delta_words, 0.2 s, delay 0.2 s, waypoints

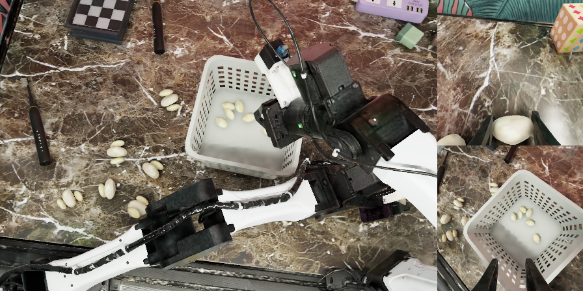R 77 668 290, -45 80 41, 83 20 52, 29. L 354 858 188, 82 57 4, 6 -1 -100, 41. Camera 883, -1 94 33, 100 1 0

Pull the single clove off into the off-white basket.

R away 1 tipaway 0 close 1 L right 2 down 5 near 5 tipaway 1 cw 1 open 14
